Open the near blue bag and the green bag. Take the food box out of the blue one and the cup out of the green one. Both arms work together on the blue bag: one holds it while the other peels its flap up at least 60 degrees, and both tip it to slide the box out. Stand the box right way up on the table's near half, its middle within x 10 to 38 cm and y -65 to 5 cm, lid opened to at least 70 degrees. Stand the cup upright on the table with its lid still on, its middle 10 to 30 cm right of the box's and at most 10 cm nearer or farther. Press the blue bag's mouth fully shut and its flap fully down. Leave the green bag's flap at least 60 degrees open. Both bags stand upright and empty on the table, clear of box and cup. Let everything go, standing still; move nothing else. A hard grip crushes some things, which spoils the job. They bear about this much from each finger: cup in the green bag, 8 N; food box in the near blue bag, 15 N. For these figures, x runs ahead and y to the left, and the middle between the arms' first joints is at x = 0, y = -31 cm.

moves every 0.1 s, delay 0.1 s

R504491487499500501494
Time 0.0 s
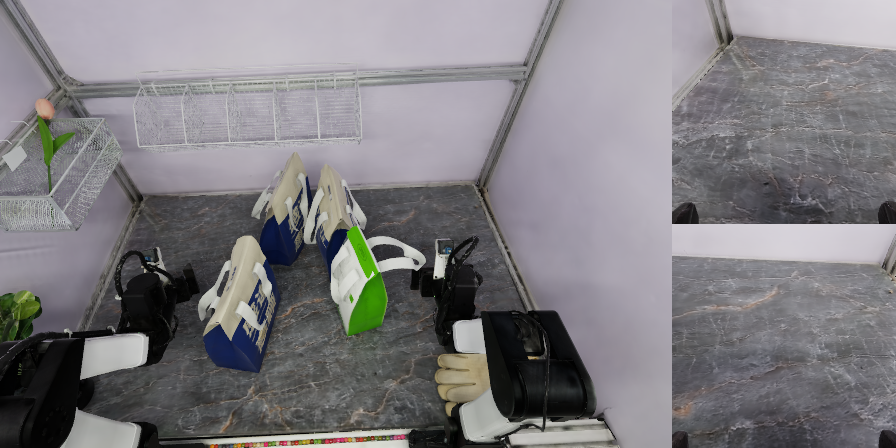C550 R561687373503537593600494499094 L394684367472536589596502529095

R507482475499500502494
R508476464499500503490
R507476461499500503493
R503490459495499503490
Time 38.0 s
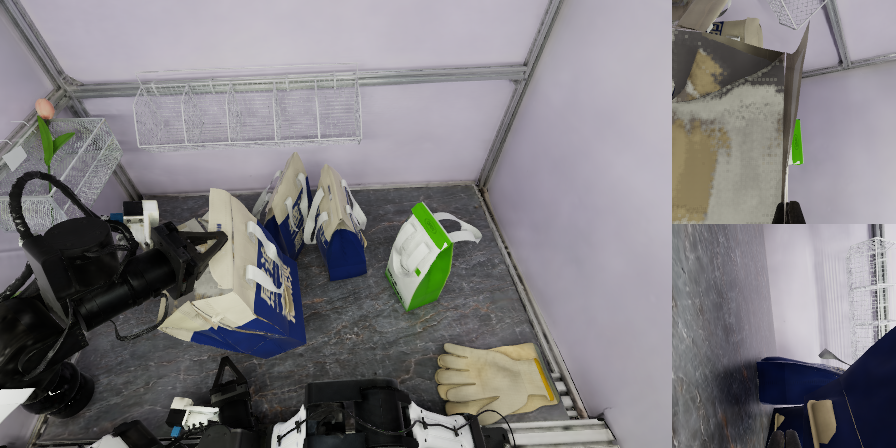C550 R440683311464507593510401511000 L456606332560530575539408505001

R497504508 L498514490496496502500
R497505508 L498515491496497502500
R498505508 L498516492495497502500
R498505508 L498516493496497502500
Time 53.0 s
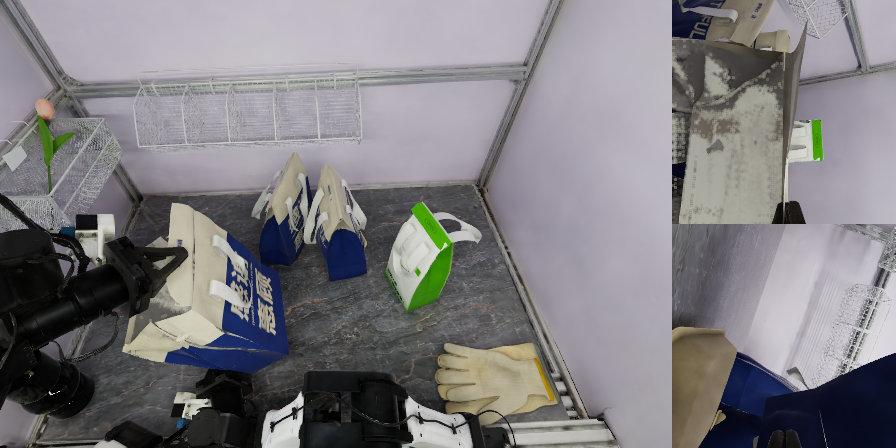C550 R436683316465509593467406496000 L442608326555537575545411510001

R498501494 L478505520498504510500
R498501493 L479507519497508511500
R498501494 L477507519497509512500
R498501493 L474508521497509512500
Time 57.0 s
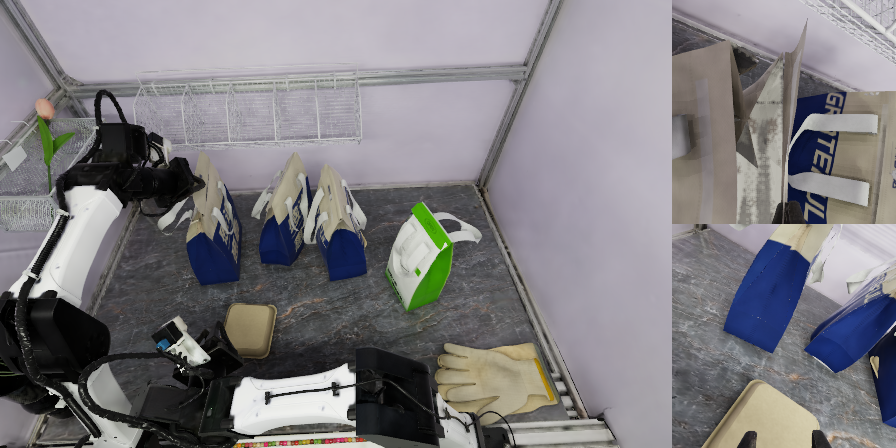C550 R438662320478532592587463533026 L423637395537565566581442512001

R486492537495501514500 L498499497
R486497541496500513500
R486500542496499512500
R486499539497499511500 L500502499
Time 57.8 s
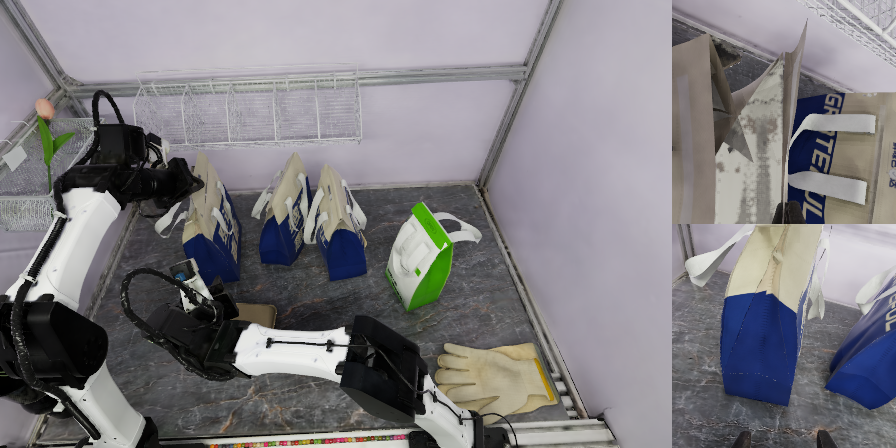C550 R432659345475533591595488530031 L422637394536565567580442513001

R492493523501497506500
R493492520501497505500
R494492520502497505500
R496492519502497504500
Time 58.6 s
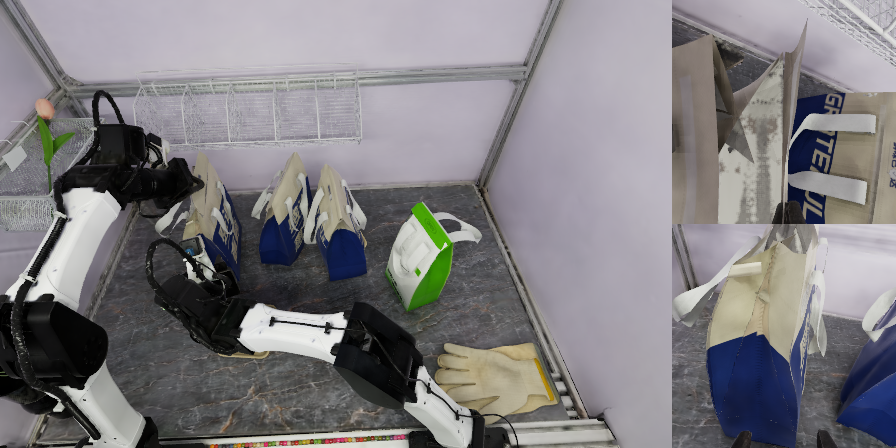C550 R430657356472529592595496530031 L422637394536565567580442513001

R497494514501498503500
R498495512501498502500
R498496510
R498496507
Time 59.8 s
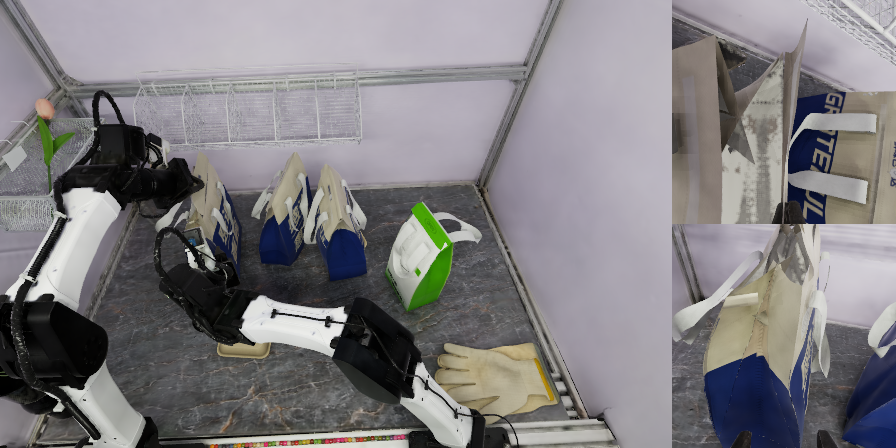C550 R430655360470528591595498532031 L422637394536565567580442513001

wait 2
R497500510 L499502500500500500507
R493501521 L497503500
R492502528 L496505500
R495505528 L495504501
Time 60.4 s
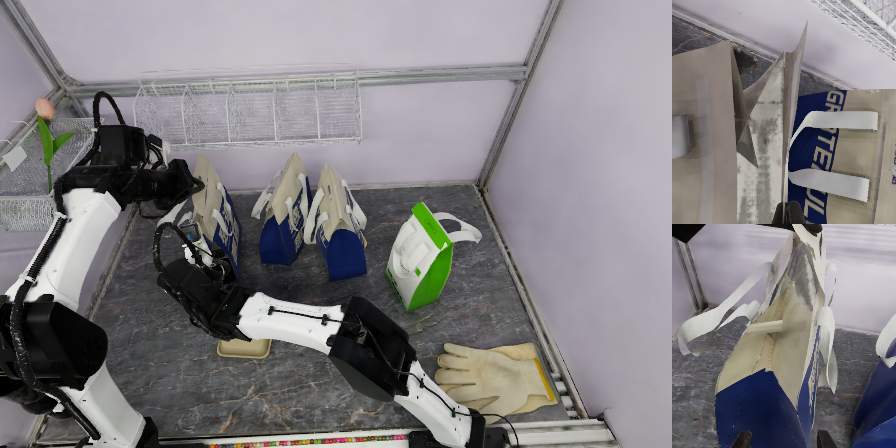C550 R427654363469526592595500532031 L423638393536565566580442513001

R497507521499501497500 L493504502
R497506510499500497500 L494504503
R497506506498499497500 L495504503
R497505506498499496500 L497503503
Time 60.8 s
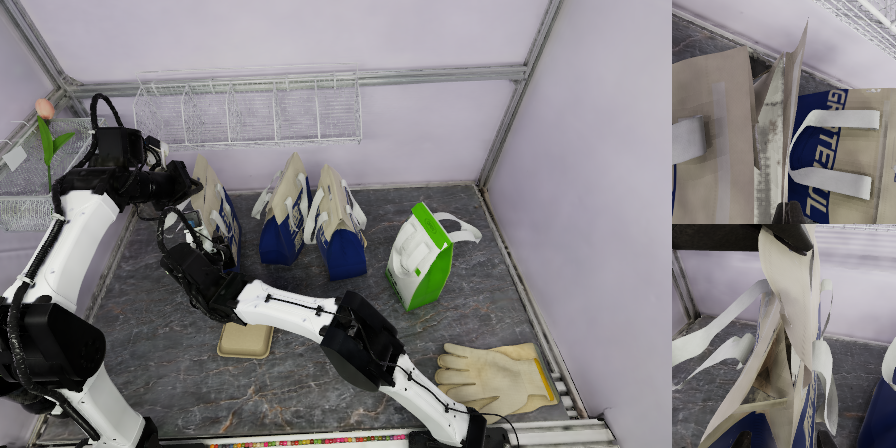C550 R425655371471525592595501530031 L422638393537565567580442513001

R497504508499500497500 L497503503
R499506509499500497500 L497503503
R500508509498500496500 L497503503
R500507509498500497500 L497503503
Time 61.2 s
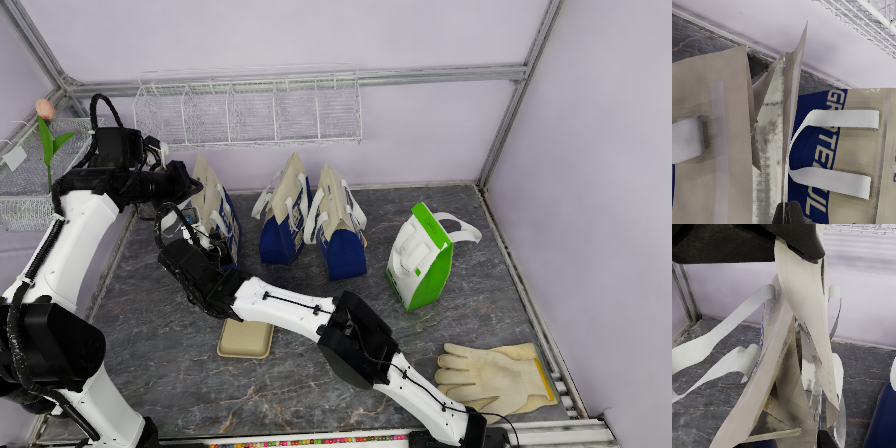C550 R424654373470525592595501531031 L422638393537565567580441513001

R500505509 L497503503
R501504505499500498495 L496504503
R501504503499500498495 L496504503
R501503501499500498494 L497503502
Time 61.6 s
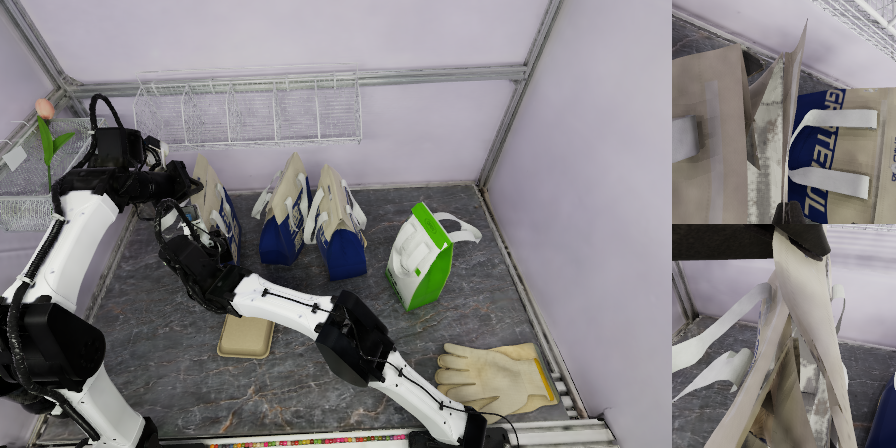C550 R423655375471526592595500530028 L422638393538564567580441512001

R501503501499500498494 L498503502
R501503501499500499494 L498503502
R501503500499500499494 L499503502
R501502500499500499494 L500502502
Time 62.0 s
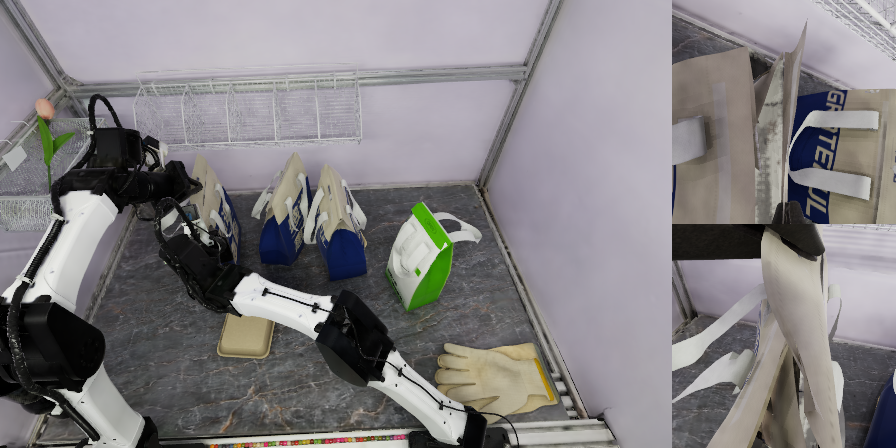C550 R423655376471527592595499530021 L421638393538564567580441512001

R500502499499500499494 L500502502
R499502499499499499494 L500502501
R499502498500499500495 L500502501
R499502499500499500495 L501502501
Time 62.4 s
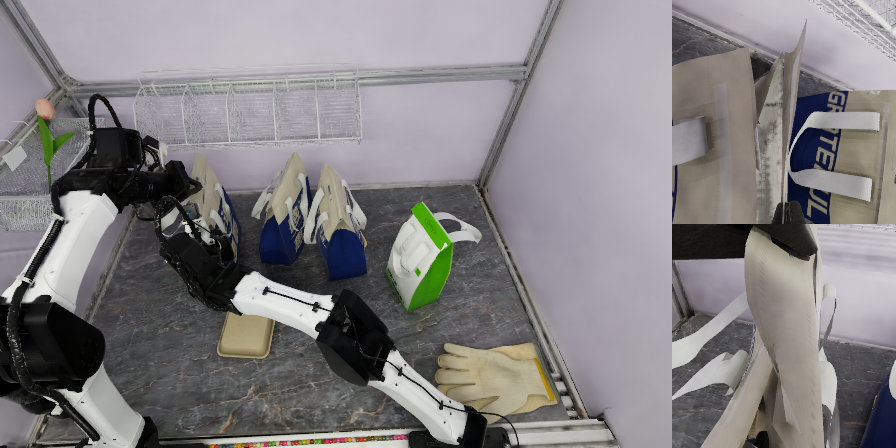C550 R424656376472527592595498530013 L421638393537564567580441512001

R499502498500500500495 L501502501
R499502499500500500495 L500502501
R500502499500500500507 L500502501
R500502500 L500502501
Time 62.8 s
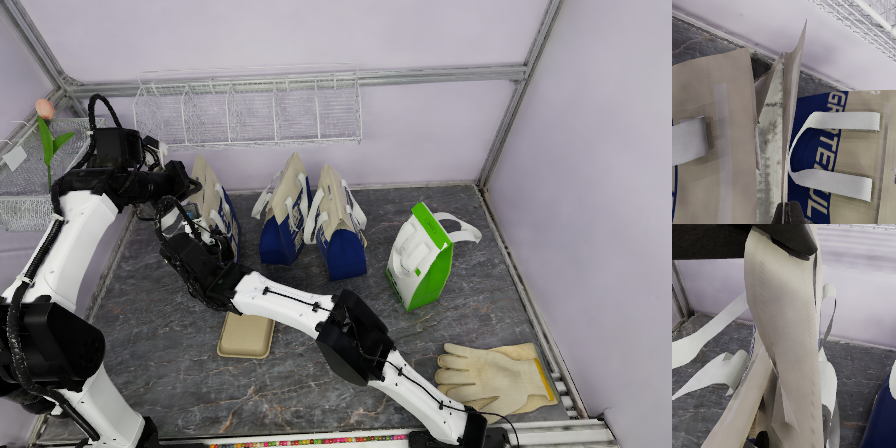C550 R424656376472527592595498530013 L421638393537564567580441512001

R500502500 L500502501
R500502500 L501502501
R500502500 L500502501
R500502500 L500502501
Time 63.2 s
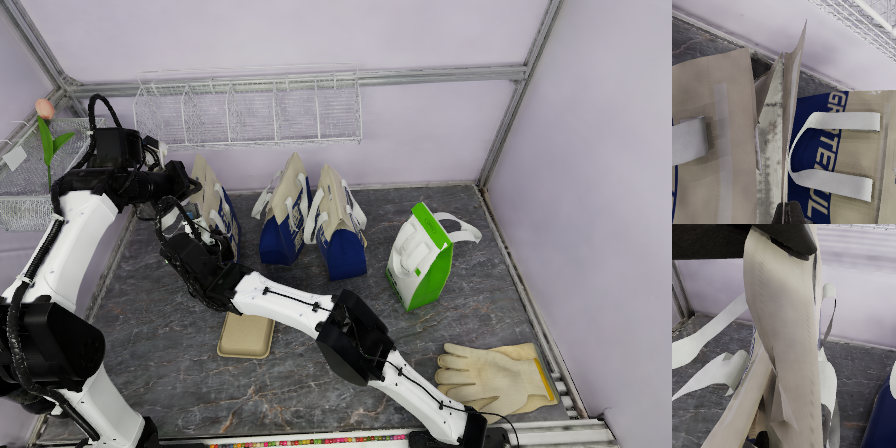C550 R424656376472527592595499530013 L421638393537564567580441512001

hold
R501502500
hold
hold
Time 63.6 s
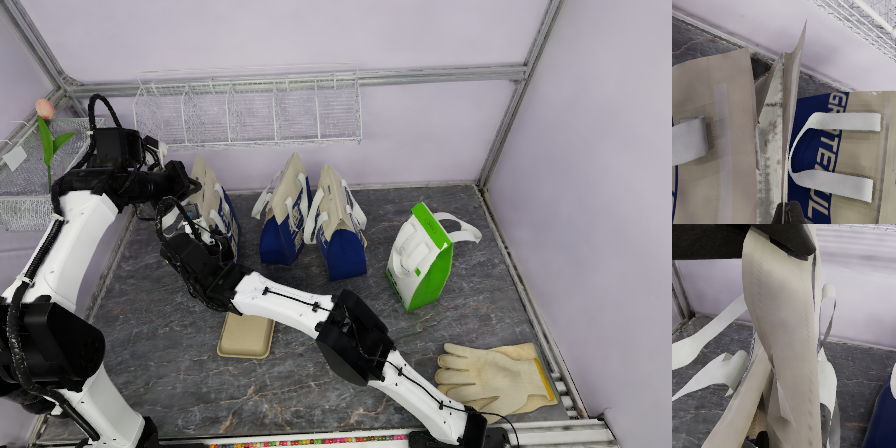C550 R424656376471527592595499530013 L421638393537564567580441513001

R501502499
R501502499
hold
R501502500 L500501500499500500539
L500501500499500500539
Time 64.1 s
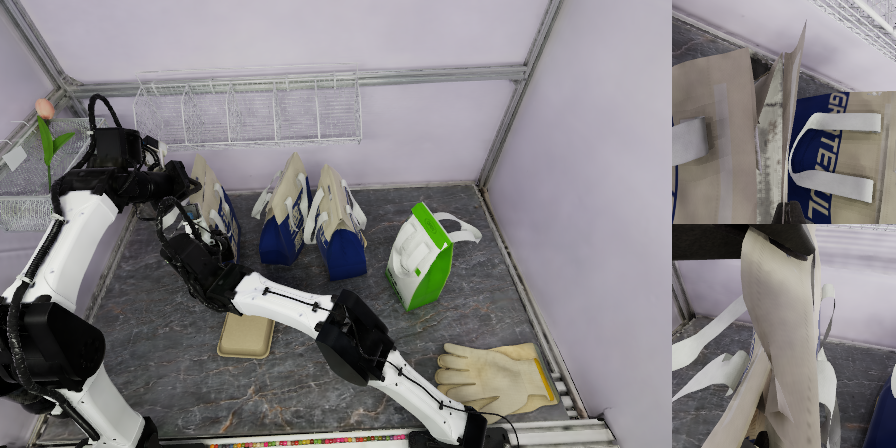C550 R424656376471526592595499530013 L420638394536565567580442513010

R501502499 L502498499500501499521
R501502499 L504488495502502498500
R501502500 L504484495503502497500
R501502500 L504485495503502497500
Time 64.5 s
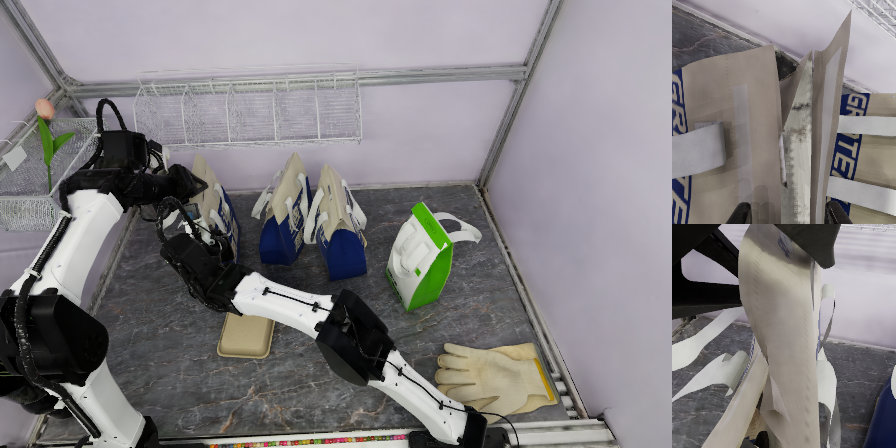C550 R424656376471526592595500530013 L419643395534568565581444516039

R501502500 L494484491503502498500
R501502499 L484483487503503498500
R501502499 L478491488502502499500
L476503491
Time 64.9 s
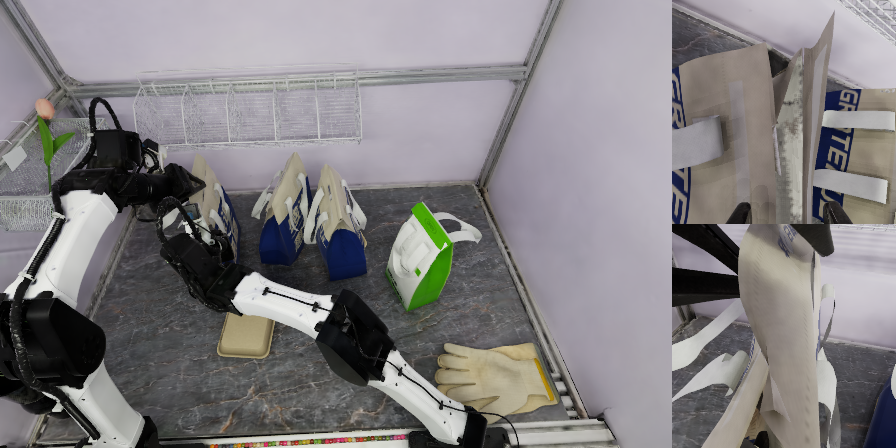C550 R424656376471526592595500530013 L419641394536566565581443513039

L487516493
L495523496
L500518500
L502512501
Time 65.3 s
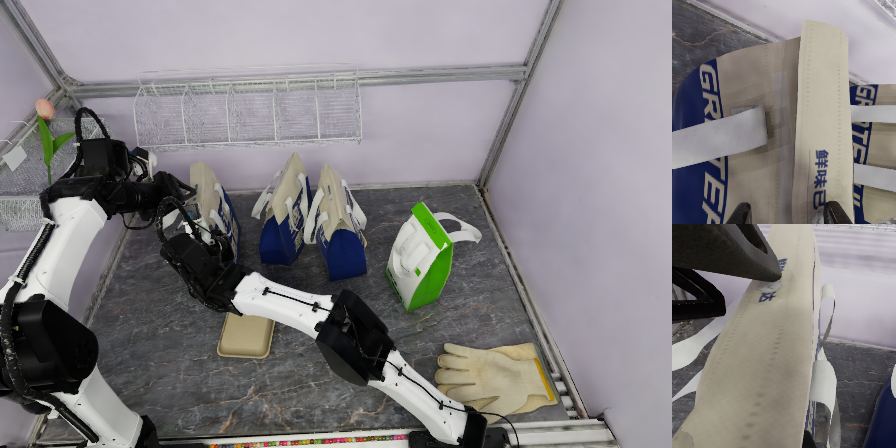C550 R424656376471526592595500530013 L413644391537567564581442514039

L503508502503500500500
L504506502503500500500
L502506501
L501505501
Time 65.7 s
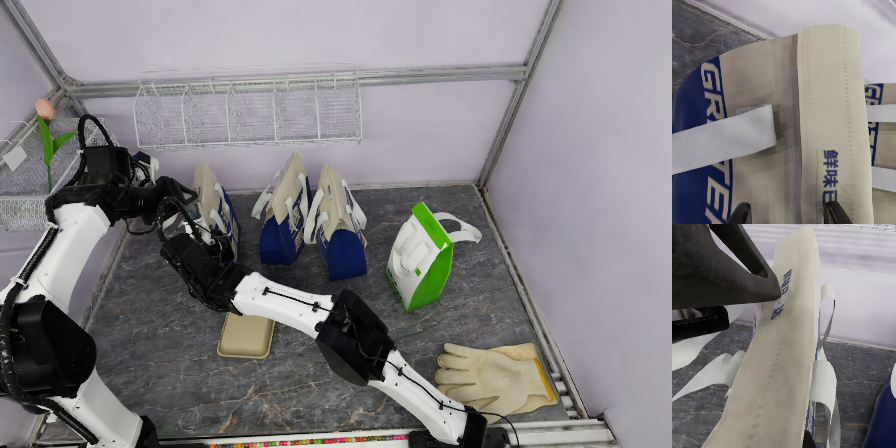C550 R424656376472526592596500530013 L413646391537565566581442512039

L494501500
L487495499
L481490498
L477485498
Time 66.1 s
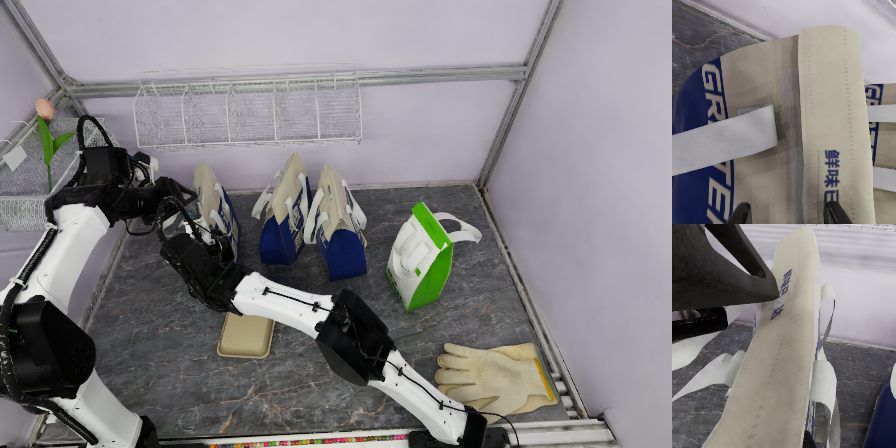C550 R424656376472526592596500530013 L412646391537565566581442512039

L482489500
L492499500
L499508500497502499500
L500509501497502499500
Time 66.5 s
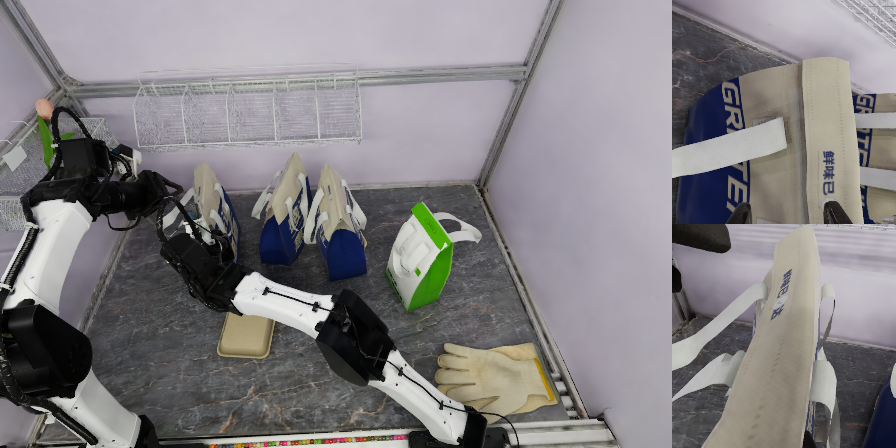C550 R424656376471527592595500530013 L407640390536564568581443512039

L500508503
L499507504
L498506504
L498502502
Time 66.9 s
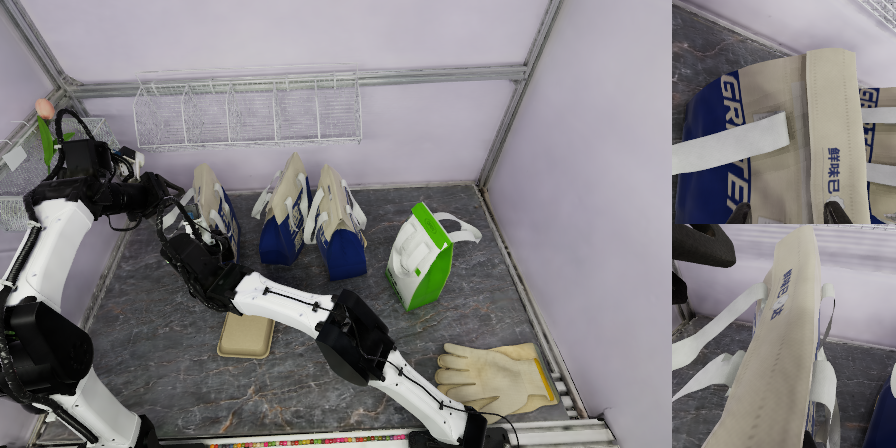C550 R424656376471527592595500530013 L408642390537565566581442512039

L498499501
L499497501
L499497500
L500499500
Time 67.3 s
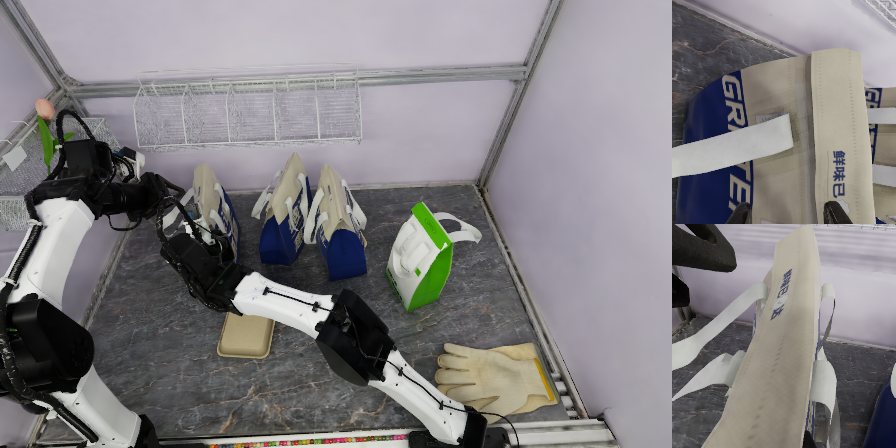C550 R424656376471527592595500530013 L407643390537565566581442512039

hold
hold
R500500501500500500517 L502490491
R500500501500500500517 L505480483
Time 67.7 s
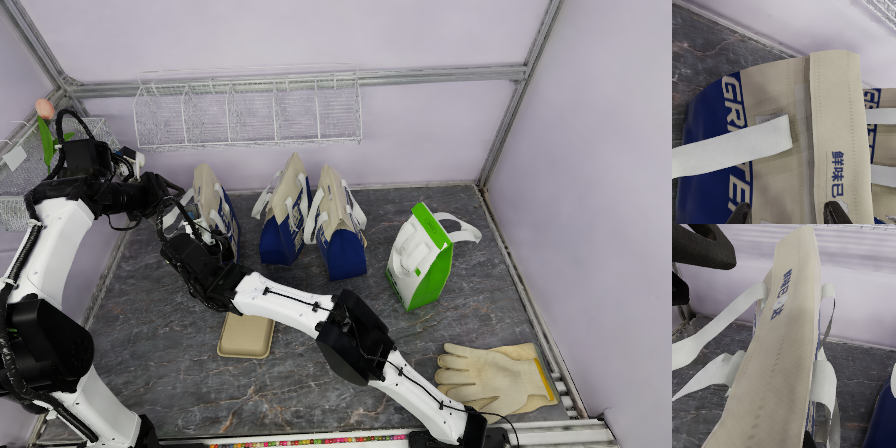C550 R424656376472528592595498530016 L407643390537565566581442512039

R501495487501500502510 L507470474
R500481475503501508500 L509459469
R502474465504501510500 L508463474
R501454458507502514500 L507474482
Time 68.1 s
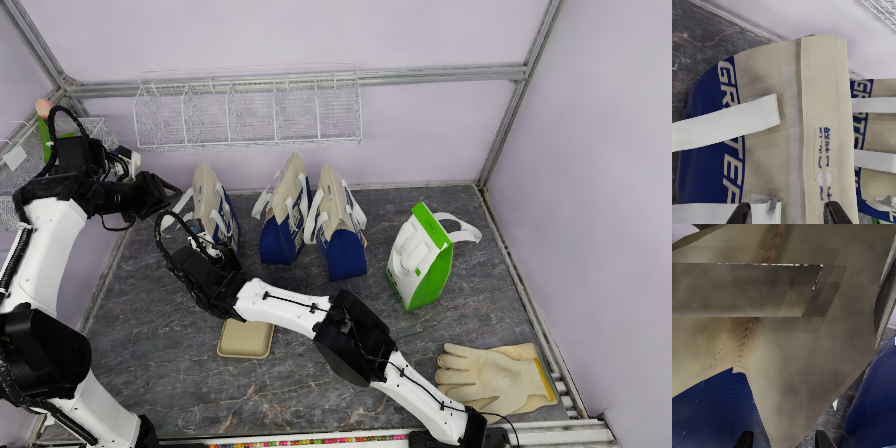C550 R427667373474536590594488532029 L408639386538567564580442513039

R512443467509503518500 L505490489
R525442479509504520500 L504498493
R533448489508504520500 L509491483500499494500
R533452495508504520500 L514482472501498489500
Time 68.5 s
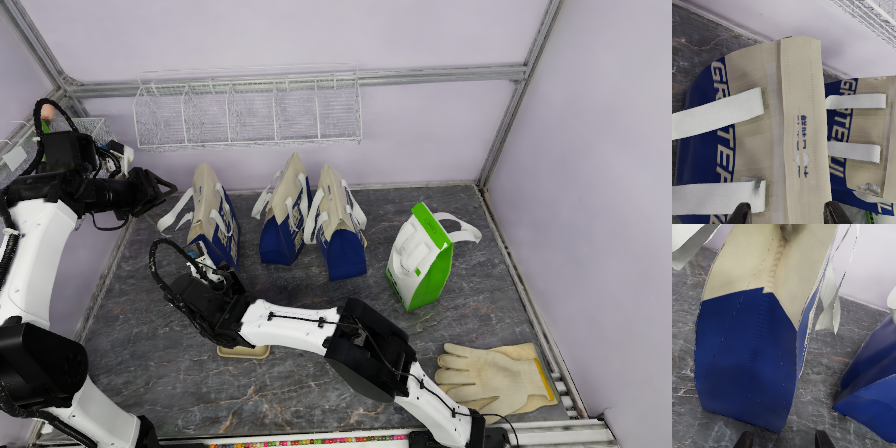C550 R432668358472539588592484537029 L409633383537565566581442511039

R528456496507504519500 L518476462502499484500
R527458496507502518500 L521470459504499482500
R528460494506501517500 L522471461504500481500
R529461493506500517500 L520476462503500481500
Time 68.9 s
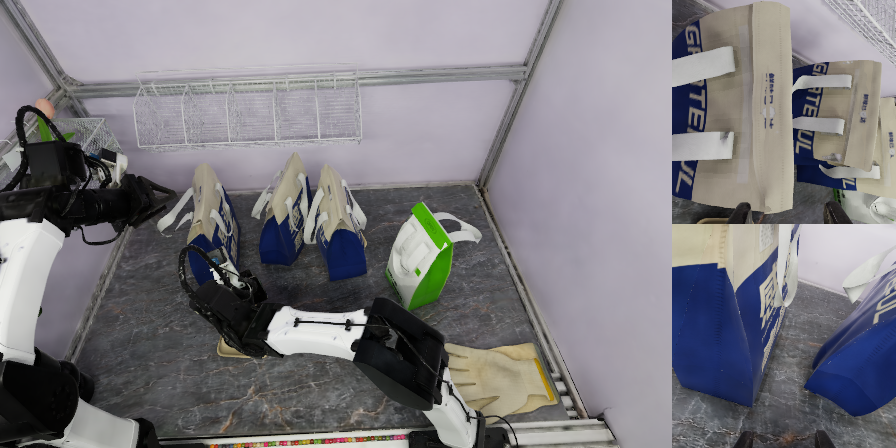C550 R443667354471538588592485536029 L414628373544560567574433512039

R517459498506500517500 L514484475502500485500
R517459496506499517500 L513490478500499485500
R521461493505497516500 L513494480499499484500
R531465488505496515500 L515496475498498482500
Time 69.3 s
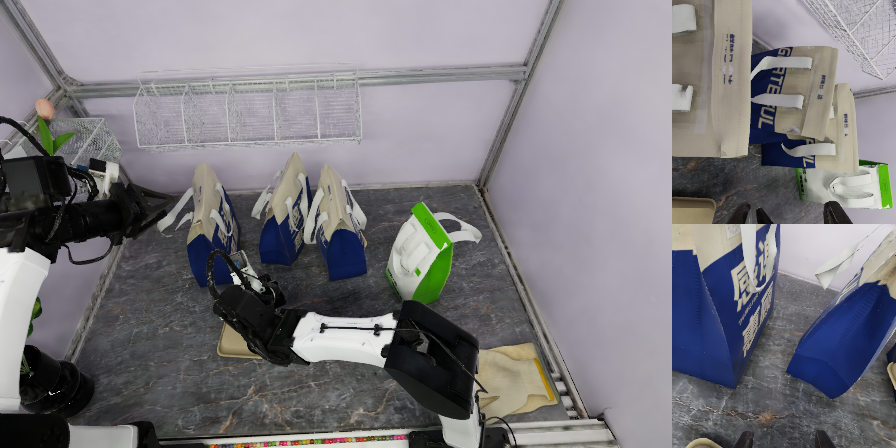C550 R452666351469538587592487538029 L419621363552551569563423510039

R532458488505495516500 L516502486497496483500
R529453488506495518500 L517507499496495485500
R528452487506494518500 L517515512494494487500
R517457492506495517500 L514515514495495490500
